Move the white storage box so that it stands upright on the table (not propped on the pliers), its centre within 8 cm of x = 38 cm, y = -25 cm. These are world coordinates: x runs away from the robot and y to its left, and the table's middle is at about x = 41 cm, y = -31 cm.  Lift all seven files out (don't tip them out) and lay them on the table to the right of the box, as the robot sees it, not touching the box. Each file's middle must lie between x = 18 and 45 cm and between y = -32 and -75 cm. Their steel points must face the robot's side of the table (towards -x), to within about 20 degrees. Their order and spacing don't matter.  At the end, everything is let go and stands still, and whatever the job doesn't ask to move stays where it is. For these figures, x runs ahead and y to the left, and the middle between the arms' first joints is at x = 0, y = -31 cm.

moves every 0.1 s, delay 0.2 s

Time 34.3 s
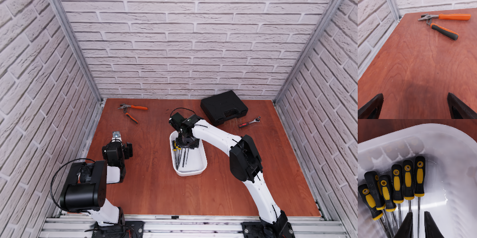C551 R517713373506597522598498482014 L424709376470547583595520524085

hold
R499498500
R499498499
R499499499
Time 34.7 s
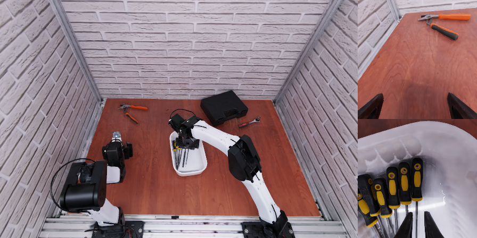C551 R518715374508597523598496482014 L424709376470547583595520524085

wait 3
R501506498500501501500
R502513497
R502516497
R499511500
R497505502501502503500
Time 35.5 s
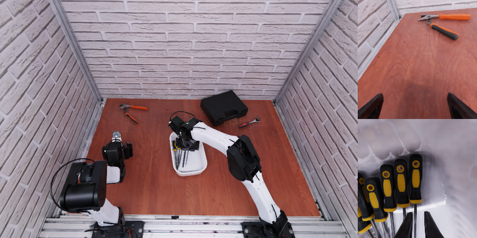C551 R518718373509597522598495482014 L424709376470547583595520524085

R497506502
R497506502
R498506501
R499504500
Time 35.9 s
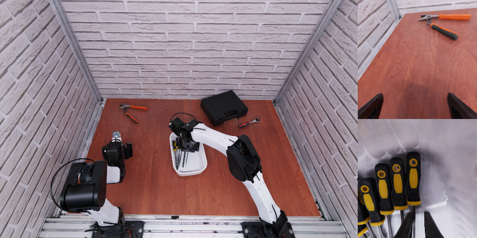C551 R518720373509597523598496482014 L424709376470547583595520524085

R500504499
R500504499
R500504499
R500503499
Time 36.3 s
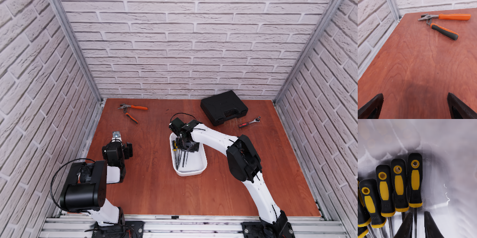C551 R518720373508597523598496481014 L424709376470547583595520524085

R500503499
R500502500500500500486
R500500500500500500486
hold
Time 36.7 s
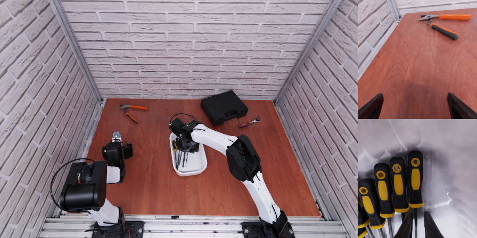C551 R518721373508597523598497481009 L424709376470547583595520524085

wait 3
R500494500
R500487501
R500470501
R499452502
R503439501
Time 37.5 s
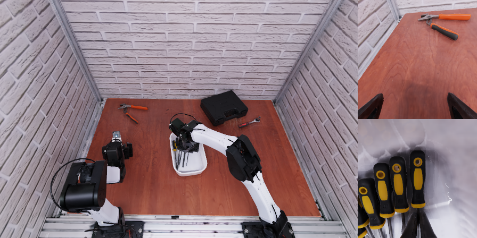C551 R518720372508597522598496481003 L424709376470547583595520524085

R509435499
R514448495
R514455494
R513468494
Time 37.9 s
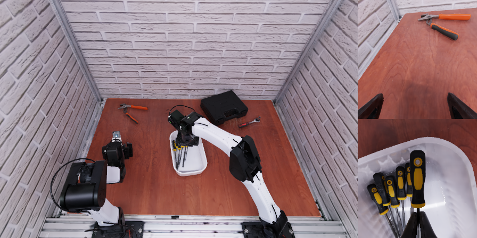C551 R516707374506597524598498481003 L424709376470547583595520524085

R509475496
R506477498
R503477500502498502497
R502477501503498502497
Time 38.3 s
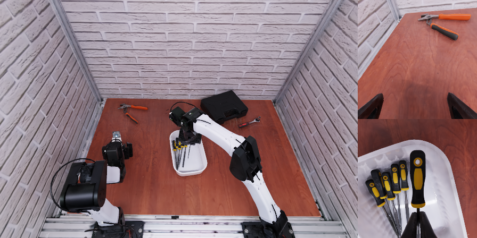C551 R519703373509597520598495480003 L424709376470547583595520524085

R501477501503499502497
R501478502503499503497
R500482501503499502497
R501490501
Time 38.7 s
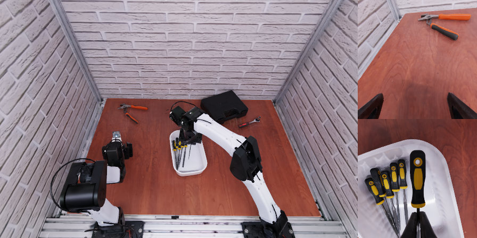C551 R520701372509597521598495481003 L424709376470547583595520524085

hold
R500504500
R500505500
R500505500
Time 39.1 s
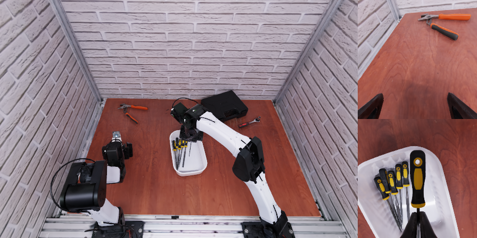C551 R520696373507597523598497482003 L424709376470547583595520524085

R500505500
R500505500
R500505500
R500505500
R500505500
R500505500
R500505500
R501504500
R501504500
R501503500
R500503500
R500502500
R500502501
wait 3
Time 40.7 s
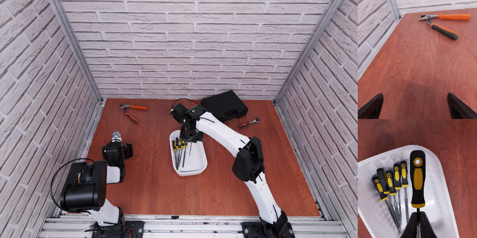C551 R520697372508597522598496482003 L424709376470547583595520524085

R499498501
R499498501
R507495499501499501497
R514494497501498501497
R528490493501497501497
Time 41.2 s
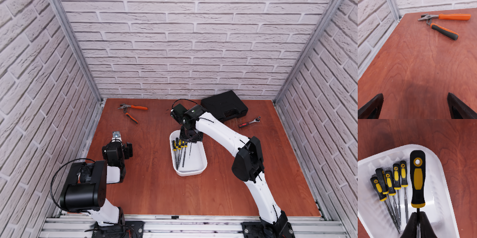C551 R520698372508597522598496482003 L424709376470547583595520524085

R537478493502496503497
R539470495504496506497
R538473496505495507497
R537482494504494506497
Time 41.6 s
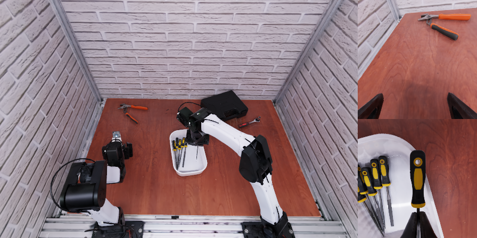C551 R530700369512597519598492483003 L424709376470547583595520524085

R536490493502494505497
R522492496502494505497
R522494498503494506497
R525497497503494506497
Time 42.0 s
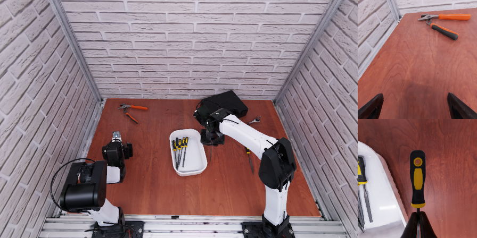C551 R545697367510597520599493485003 L424709376470547583595520524085

R533500494502494506497
R524496497503495505497
R523497499503495506497
R524499499504494506497
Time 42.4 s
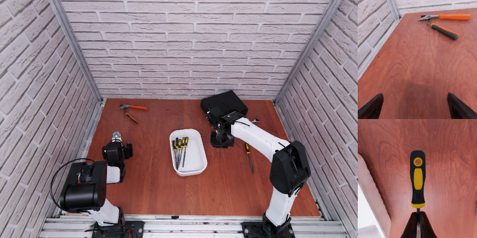C551 R556699365509598520599493487003 L424709376470547583595520524085

R531504496503493506497
R524500498503494505497
R522499500504494505497
R524500501504493505497
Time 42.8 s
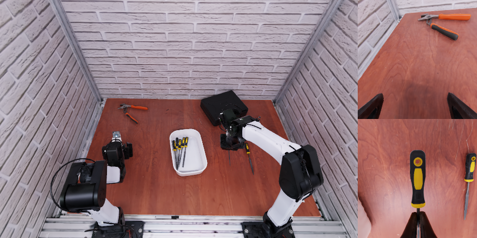C551 R567702364508598520599494488003 L424709376470547583595520524085

R530504497503493505497
R524501498503494505497
R519506499504493505497
R517512500504492505497
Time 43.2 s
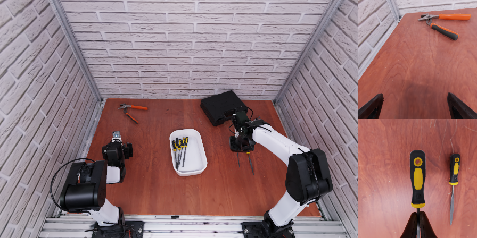C551 R578705363507598520599495490003 L424709376470547583595520524085

R519517499504493505497
R516512501504494504497
R507510504505495504497
R499510506506495504497
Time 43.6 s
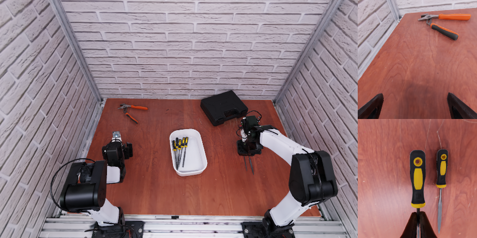C551 R587711361505598518600496493003 L424709376470547583595520524085

R497512505505496505497
R497513503504496504497
R497511504503497504497
R497511503502498504497
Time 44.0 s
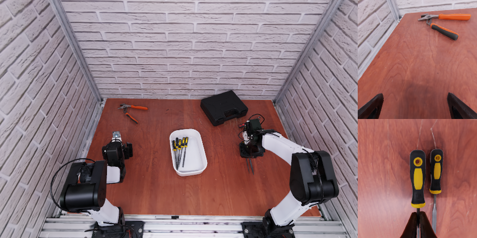C551 R590715361505598521600496496003 L424709376470547583595520524085

R496509502502498504497
R496509501502498504497
R495509500501498504497
R495510500501498504497
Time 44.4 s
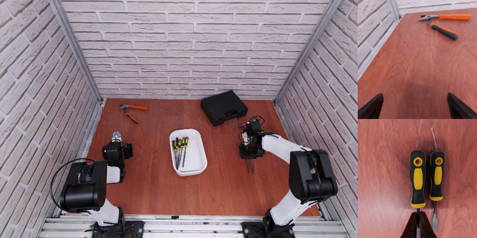C551 R590718362504597522600496496003 L424709376470547583595520524085

R495509500501498504497
R495506499501499504497
R495503500501499504497
R495501500501499503497
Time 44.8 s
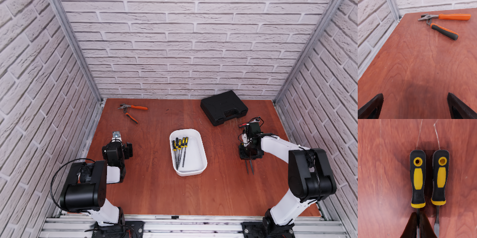C551 R590721362504597523600497497003 L424709376470547583595520524085

R495502499501499503497
R495502499500499503497
R496501499500499503497
R497500500
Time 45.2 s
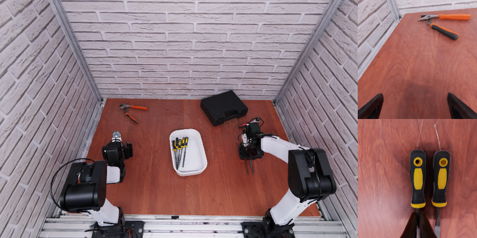C551 R590721362504597523600497497003 L424709376470547583595520524085

hold
hold
hold
hold
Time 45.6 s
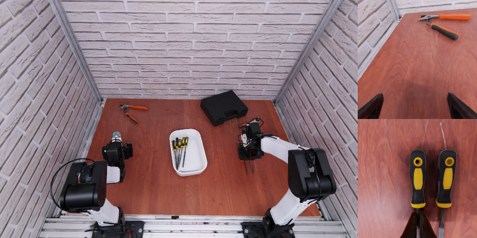C551 R589721362501597523600500498003 L424709376470547583595520524085

hold
R500499500500500500514
R500499500500500500510
R500499500500500500507
R500500499
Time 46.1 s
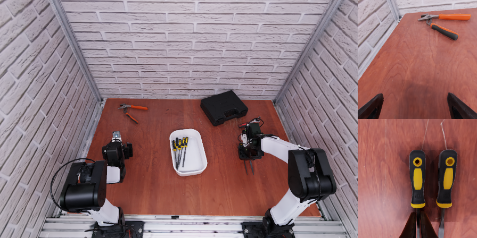C551 R589721362501597523600500498010 L424709376470547583595520524085

R500499499
R500499500
R500499500
R500491500
R500482500
R487466502
R474450506502502500500
R463452509502503500500
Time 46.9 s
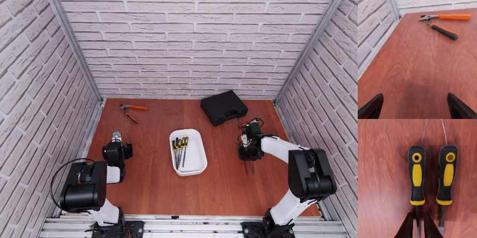C551 R589721361501598522600500498013 L424709376470547583595520524085

R457463504501504500500
R460477499498506499500
R475487496497506498500
R475489500497507498500
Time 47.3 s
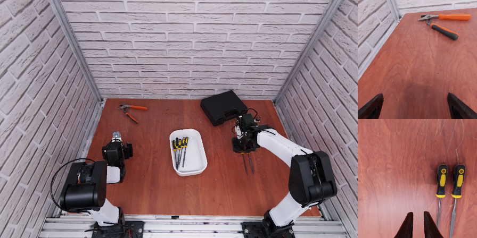C551 R576707365498597526600502500013 L424709376470547583595520524085

R472489502497507497500
R465486504498506497500
R471488503499505498500
R473490501499505497500
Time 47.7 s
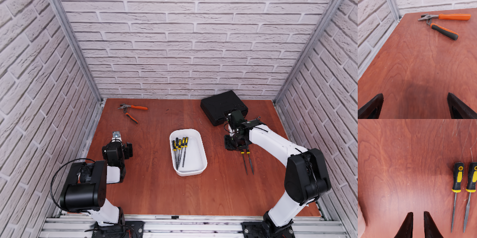C551 R566703366499597524600502497013 L424709376470547583595520524085

R472491502498506497500
R464490505499506497500
R470492503499505497500
R471495502499505497500
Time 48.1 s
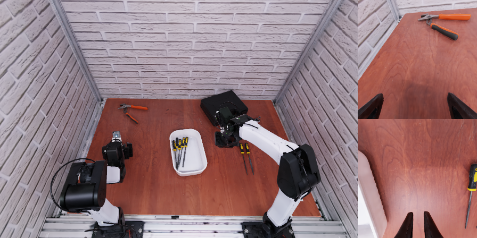C551 R555699367499597524600502495013 L424709376470547583595520524085

R471497502499506496500
R464498504499506496500
R470499502499505497500
R470500502499505497500
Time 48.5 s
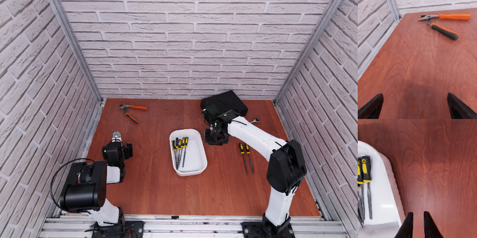C551 R543697369499597524600502493013 L424709376470547583595520524085

R470501503500506497500
R463501505500505496500
R471502501500504496500
R471506500499504496500
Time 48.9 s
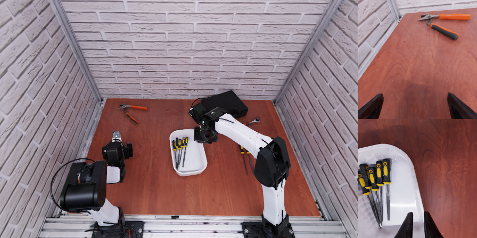C551 R531696371499597524600503491013 L424709376470547583595520524085

R473509501499505496500
R465511504500505496500
R474511501500504496500
R486520496499503495500
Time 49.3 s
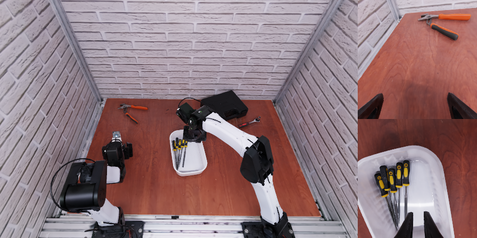C551 R520697373499597524599504489013 L424709376470547583595520524085

R499525496499503495500
R501528499500503495500
R501530501501503496500
R498526504502503497500
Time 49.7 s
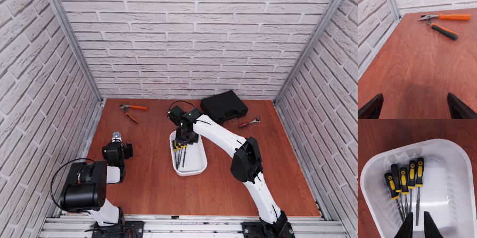C551 R513702372500598522599502489013 L424709376470547583595520524085

R497522504502502498500
R497518504502502498500
R498518503502501497500
R499519501502501497500
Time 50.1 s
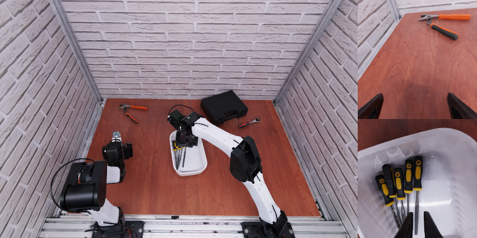C551 R513708372501598522599502487013 L424709376470547583595520524085

R500519501501501497500
R500519500501501497500
R499515501502501497500
R500513501501501497500
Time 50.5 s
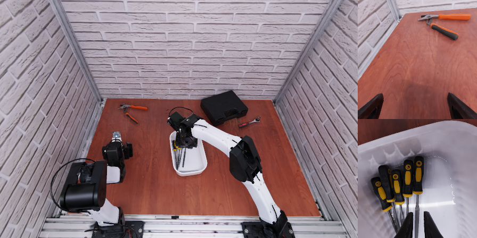C551 R513711373501598522599502487013 L424709376470547583595520524085

R500510501501501497500
R500509500501501497500
R500508500501501497500
R501509500501501497500
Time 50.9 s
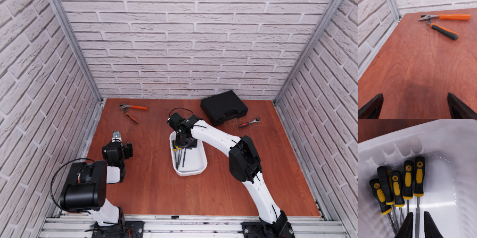C551 R513712373501597522599502487013 L424709376470547583595520524085

R501508499501501497500
R500505499
R500502499
hold
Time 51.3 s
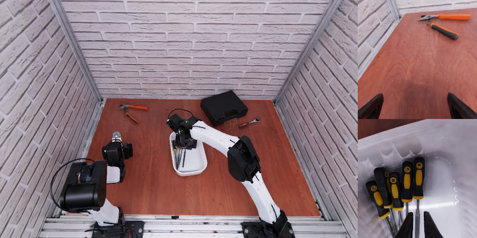C551 R513714373503597523599500487013 L424709376470547583595520524085

hold
hold
R500506500501502501500
R500513498501503502500
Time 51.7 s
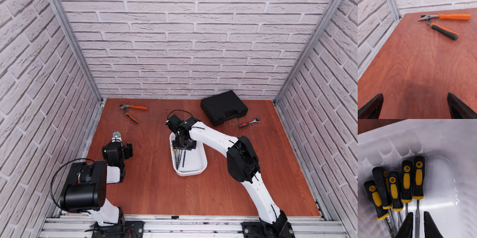C551 R513715373504597524599499486013 L424709376470547583595520524085

R500517498501502502500
R497513500502501502500
R495505503503501503500
R496506503502500503500
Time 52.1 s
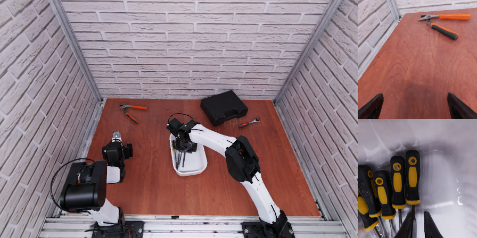C551 R514719372505597523599498484013 L424709376470547583595520524085

R496506502
R496506502
R497506501
R497506500
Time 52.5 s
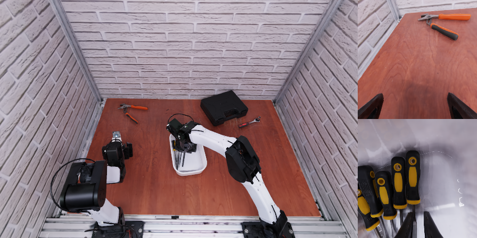C551 R514719372505597525599499484013 L424709376470547583595520524085

R497506500
R498506500
R498506500
R498506499
R498506499499500502487
R498506499499500502487
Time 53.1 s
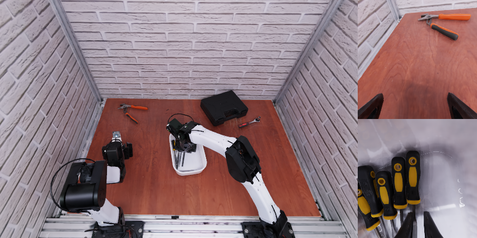C551 R514719373504597526599500484013 L424709376470547583595520524085

R501506498
R503506497497500500500
R502506497497500500500
R502506496497500500500
